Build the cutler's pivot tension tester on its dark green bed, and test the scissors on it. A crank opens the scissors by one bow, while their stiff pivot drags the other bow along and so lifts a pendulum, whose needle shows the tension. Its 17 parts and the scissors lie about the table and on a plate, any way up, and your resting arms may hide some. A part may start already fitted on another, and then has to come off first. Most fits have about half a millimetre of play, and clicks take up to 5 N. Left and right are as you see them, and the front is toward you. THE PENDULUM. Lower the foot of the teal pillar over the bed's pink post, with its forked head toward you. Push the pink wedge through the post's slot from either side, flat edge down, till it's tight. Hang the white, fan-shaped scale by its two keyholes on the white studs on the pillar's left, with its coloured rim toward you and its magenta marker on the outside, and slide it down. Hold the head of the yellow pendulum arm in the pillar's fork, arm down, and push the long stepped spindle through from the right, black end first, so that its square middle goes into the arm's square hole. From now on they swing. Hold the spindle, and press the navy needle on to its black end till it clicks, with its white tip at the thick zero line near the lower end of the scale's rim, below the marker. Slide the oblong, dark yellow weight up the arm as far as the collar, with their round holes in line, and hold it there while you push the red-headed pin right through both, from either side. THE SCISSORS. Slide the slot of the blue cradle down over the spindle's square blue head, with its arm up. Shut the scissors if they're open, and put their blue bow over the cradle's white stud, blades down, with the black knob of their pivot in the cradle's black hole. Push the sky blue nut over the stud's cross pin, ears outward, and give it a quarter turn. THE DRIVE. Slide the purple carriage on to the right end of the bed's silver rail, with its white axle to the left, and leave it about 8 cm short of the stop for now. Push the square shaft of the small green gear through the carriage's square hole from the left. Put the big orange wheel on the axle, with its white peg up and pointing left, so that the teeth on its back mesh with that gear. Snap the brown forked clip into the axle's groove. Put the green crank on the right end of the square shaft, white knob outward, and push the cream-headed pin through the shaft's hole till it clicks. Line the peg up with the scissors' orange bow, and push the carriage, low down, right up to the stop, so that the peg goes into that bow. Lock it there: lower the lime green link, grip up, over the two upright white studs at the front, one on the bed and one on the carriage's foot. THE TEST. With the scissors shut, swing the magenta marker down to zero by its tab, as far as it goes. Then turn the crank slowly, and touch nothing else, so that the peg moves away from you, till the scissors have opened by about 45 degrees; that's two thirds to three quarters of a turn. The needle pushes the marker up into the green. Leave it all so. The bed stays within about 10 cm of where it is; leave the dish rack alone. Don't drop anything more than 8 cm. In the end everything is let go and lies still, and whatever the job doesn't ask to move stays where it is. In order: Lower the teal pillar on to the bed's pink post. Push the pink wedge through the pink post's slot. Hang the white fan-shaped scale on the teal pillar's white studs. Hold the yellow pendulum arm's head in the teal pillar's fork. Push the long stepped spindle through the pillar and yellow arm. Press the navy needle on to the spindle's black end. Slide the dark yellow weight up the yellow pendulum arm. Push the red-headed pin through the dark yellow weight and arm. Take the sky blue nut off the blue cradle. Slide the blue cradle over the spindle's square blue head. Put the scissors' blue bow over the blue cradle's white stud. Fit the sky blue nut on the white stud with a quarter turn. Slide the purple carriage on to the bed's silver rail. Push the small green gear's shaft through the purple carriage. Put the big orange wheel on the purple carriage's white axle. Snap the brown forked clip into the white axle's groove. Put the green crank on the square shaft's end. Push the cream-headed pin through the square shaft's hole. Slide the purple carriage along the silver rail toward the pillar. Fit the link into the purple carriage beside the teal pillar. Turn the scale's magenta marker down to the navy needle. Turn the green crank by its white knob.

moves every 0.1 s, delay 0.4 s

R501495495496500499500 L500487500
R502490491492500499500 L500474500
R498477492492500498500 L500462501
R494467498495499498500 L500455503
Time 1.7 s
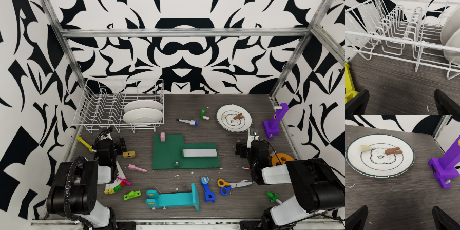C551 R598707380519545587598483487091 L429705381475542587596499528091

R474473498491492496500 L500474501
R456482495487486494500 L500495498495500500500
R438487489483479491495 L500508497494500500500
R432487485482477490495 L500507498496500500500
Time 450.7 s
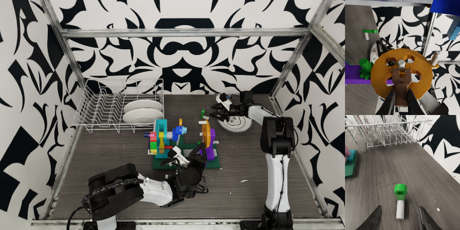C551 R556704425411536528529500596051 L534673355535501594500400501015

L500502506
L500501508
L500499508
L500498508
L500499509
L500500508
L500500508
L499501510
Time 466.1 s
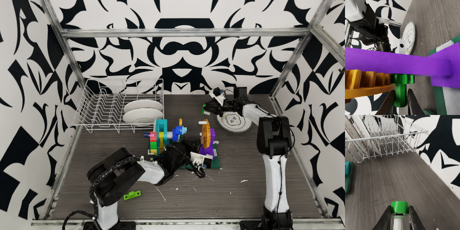C551 R547697429412535531533499594024 L535692369568524569501594466016

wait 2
R505500481500497498490
R510499463500494495490
R518491439500487493490
R525468429505482493490
R531450428511478496490
R531448423512475500490
R526459422511476504490
R520469420509478508490
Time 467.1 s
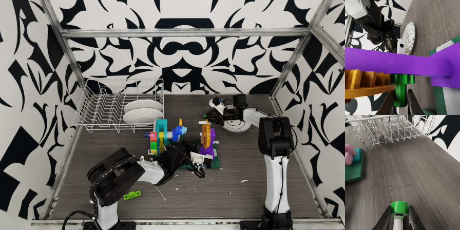C551 R550707416412543523527505596024 L535692369568524569501594466016

R513474425507484509490
R508474431506489510490
R502473443505494509490
R499472453504497508490
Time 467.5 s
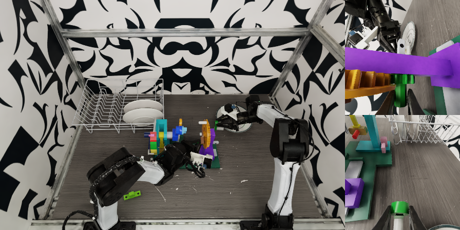C551 R560698398411545510507492599024 L535692369568524569501594466016

R493474464502499506490
R488476471500500505490
R489477483501501505490
R492478492501501504490
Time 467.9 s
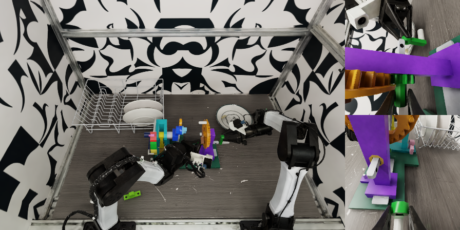C551 R564698378409541500496490599024 L535692369568524569501594466016

R494480497500501504490
R495481497500501504490
R495480496499501504490
R495480496499501504490
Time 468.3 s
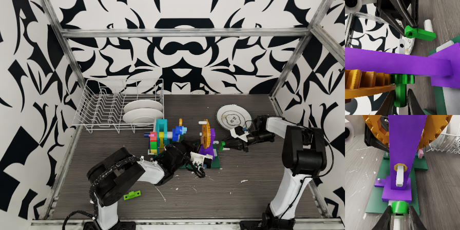C551 R562696370408540500495488599024 L535692369568524569501594466016

R495482496499500504490
R497488496498500503490
R498495497498500502490
R500498499
